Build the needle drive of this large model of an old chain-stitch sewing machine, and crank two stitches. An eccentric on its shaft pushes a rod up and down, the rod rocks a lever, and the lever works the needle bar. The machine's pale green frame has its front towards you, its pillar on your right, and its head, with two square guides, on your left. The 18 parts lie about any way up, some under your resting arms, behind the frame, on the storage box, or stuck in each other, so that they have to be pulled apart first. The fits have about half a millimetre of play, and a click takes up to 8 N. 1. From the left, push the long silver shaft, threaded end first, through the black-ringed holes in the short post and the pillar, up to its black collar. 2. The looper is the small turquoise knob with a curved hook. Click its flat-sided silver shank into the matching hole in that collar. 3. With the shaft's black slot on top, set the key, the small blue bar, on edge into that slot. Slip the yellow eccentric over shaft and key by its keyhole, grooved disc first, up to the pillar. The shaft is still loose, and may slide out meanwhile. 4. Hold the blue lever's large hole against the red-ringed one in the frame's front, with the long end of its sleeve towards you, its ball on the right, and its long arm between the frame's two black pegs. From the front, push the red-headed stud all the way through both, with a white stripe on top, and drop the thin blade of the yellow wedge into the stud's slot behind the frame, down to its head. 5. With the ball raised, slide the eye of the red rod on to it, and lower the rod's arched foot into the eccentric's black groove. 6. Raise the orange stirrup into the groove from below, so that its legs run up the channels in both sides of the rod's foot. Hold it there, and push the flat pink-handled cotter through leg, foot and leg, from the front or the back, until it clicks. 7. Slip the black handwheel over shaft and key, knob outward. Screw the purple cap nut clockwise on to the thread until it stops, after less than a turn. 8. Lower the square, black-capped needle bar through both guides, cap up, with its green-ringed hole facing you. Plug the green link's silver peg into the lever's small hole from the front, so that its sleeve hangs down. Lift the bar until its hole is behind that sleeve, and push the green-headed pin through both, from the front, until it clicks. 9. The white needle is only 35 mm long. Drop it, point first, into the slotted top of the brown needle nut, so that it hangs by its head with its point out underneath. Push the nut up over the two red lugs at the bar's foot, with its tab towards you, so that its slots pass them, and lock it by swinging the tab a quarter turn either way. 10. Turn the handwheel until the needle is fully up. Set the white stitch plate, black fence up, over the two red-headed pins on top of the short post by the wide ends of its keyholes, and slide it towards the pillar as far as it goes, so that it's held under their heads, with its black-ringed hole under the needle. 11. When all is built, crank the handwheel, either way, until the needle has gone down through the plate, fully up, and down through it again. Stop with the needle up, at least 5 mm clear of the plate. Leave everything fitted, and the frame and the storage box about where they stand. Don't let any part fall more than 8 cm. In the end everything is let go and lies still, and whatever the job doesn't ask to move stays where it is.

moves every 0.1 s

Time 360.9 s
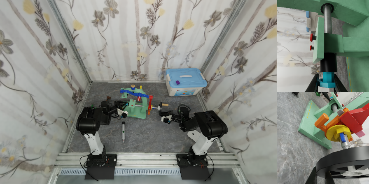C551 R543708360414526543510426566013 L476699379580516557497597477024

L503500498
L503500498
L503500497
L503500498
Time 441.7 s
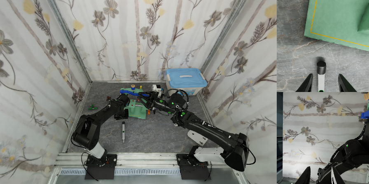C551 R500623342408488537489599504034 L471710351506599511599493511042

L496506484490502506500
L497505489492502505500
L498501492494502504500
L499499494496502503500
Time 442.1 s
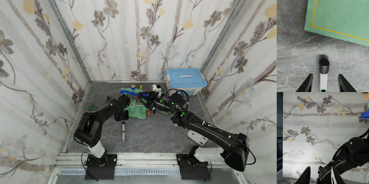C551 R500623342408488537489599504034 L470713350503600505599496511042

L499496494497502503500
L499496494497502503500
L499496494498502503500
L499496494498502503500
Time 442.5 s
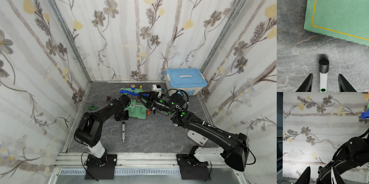C551 R500623342408488537489599504034 L470713349503600504599497511042

L498497495498502502500
L497498497
L498499499
hold
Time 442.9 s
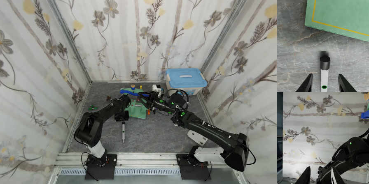C551 R500623342408488537489599504034 L470712348501600503599498510042

hold
hold
hold
L500507500
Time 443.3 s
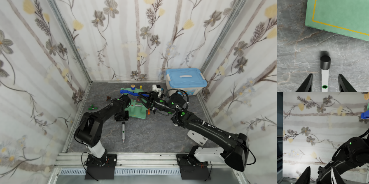C551 R500623342408488537489599504034 L470712348501600503600499510042

L500514500
L500520500
L500524498
L500523498
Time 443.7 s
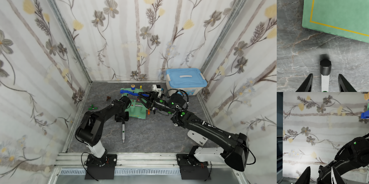C551 R500623342408488537489599504034 L470716348501600502600499509042

L500517500
L500514500
L500514500
L499515498
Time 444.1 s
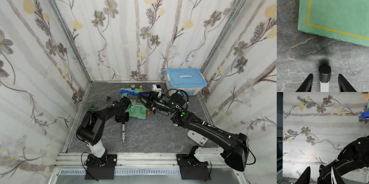C551 R500623342408488537489599504034 L470719349502600503600498509042

L499517498
L499516498
L499513498
L499509497
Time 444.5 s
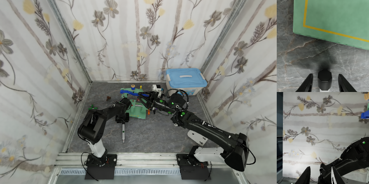C551 R500623342408488537489599504034 L470722349502600503600498509042

L499507497
L498507496
L498507496
L498507496
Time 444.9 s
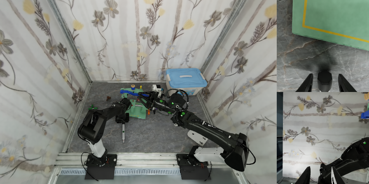C551 R500623342408488537489599504034 L470722348502600503600498509042

L499505497
L500503499
hold
hold
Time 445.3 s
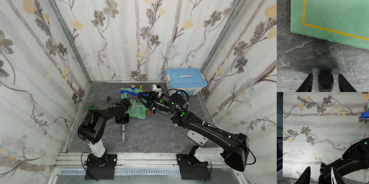C551 R500623342408488537489599504034 L470723348502600503600498509042

hold
hold
L500500500500500500468
L500500499500500501468
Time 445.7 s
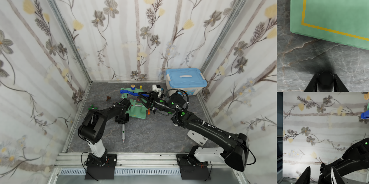C551 R500623342408488537489599504034 L470723348502600503600498509024

L500500499500500501483
L499500500500500500489
L499500500500500500489
L499500500500500500489
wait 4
L500488500
L500476500
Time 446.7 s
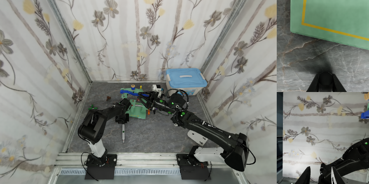C551 R500623342408488537489599504034 L470723348501600502600499509021

L501456498507498500490
L503437499516497498490
L505425498524496497490
L505424495526495497490
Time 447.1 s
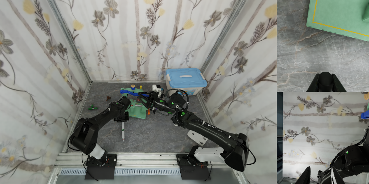C551 R500623342408488537489599504034 L471707347503598519599495509021

L503430492525493498490
L501433491524492499490
L500431493525491500490
L500427497527491500490
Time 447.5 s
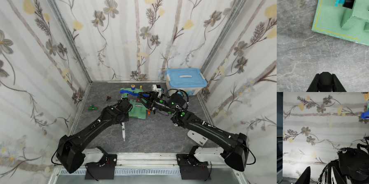C551 R500623342408488537489599504034 L473688342502591541599493510021

L499423501528491499490
L496423503529490499490
L493423507529490500490
L491423509529491500490
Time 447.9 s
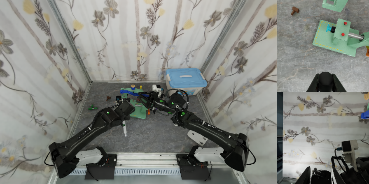C551 R500623342408488537489599504034 L474668342500577563599490512021

L488422514530491501490
L487421516531492501490
L486420520531492502490
L486419522531493502490
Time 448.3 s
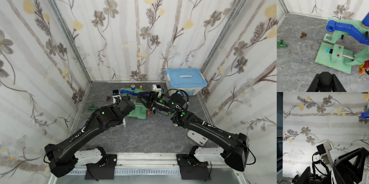C551 R500623342408488537489599504034 L472649347493559581598490515021

L487418526532495503490
L487418528532496503490
L488423528531498503490
L488423527530499502490
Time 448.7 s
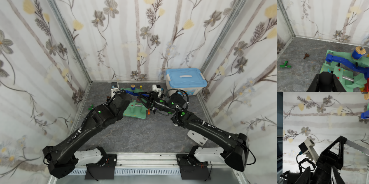C551 R500623342408488537489599504034 L470632355488537592599494515021

L490425524528501502490
L492430522526502502490
L495437520523504502490
L499443519521507501490
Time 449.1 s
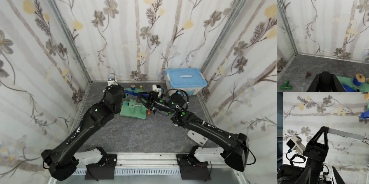C551 R500623342408488537489599504034 L467618363486518597599497514021

L503448519519509501490
L506451520518511501490
L510457522515514501490
L513459524514516500490
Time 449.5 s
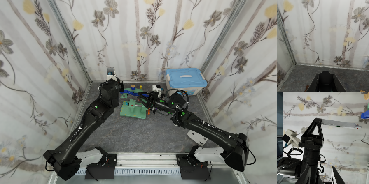C551 R500623342408488537489599504034 L466613371491510599600501509021

L515463521513517498490
L517466517513517497490
L518470513512516496490
L517473512511515495490
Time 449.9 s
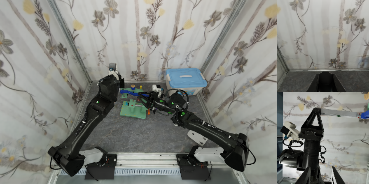C551 R500623342408488537489599504034 L469612378502508600600502497021

L513473507510512495490
L510478503510511495490
L509480499510511495490
L506483498510509495490
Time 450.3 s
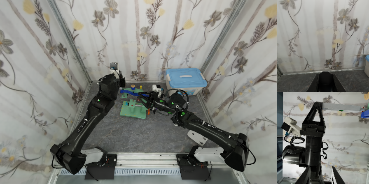C551 R500623342408488537489599504034 L472614381510507599600501490021

L504484496509507496490
L503485494508506496490
L501484494508504496490
L499483493508503496490
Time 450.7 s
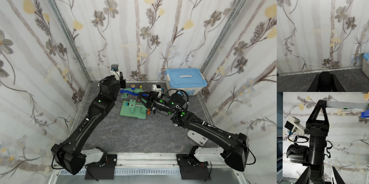C551 R500623342408488537489599504034 L473617382513507599599500487021

L499481492509503496490
L499482492508503496490
L499482493508503497490
L500481494507503497490
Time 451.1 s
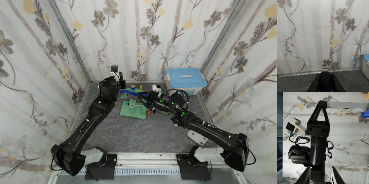C551 R500623342408488537489599504034 L472617381513505599599499487021

L500481494506503497490
L500481494506503497490
L500481494506503497490
L499481494506502497490
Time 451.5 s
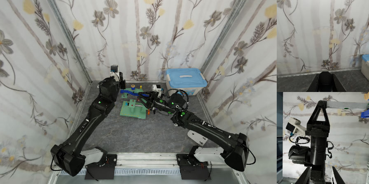C551 R500623342408488537489599504034 L473617381514504599599499486021

L499482495506501498490
L499486496505501498490
L500491499503500499490
L500495500
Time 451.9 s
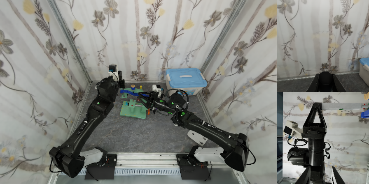C551 R500623342408488537489599504034 L472613380516500599599498484021

L500498500
hold
hold
hold
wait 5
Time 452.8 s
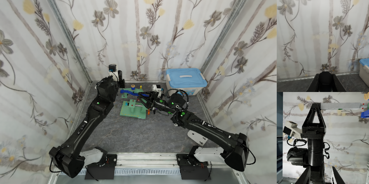C551 R500623342408488537489599504034 L472612380516499599599498484022

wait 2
L500504501
L500507501
L500510500
L500513500
L500516500499501500490
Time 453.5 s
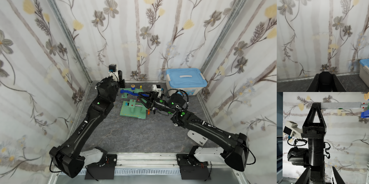C551 R500623342408488537489599504034 L473613380516499599599498484022

L499514500
L499509498
L499505497
L499505498
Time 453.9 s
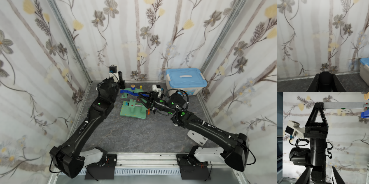C551 R500623342408488537489599504034 L473614380516499599599498484022

L499506498
L500507499
L500506499
L500503499
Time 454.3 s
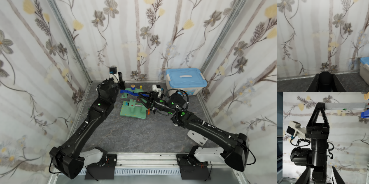C551 R500623342408488537489599504034 L472616380516499599599498484022

hold
hold
hold
hold
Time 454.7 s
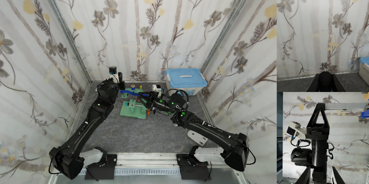C551 R500623342408488537489599504034 L472616379516499599599498484022

hold
hold
L500503500
L500504500
L500503500
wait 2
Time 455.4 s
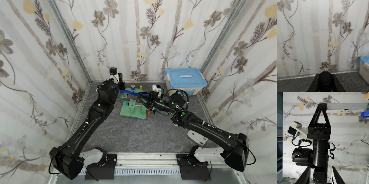C551 R500623342408488537489599504034 L473617380516500599599498484022

hold
L500502500
L500505500
L500507500
L500504500
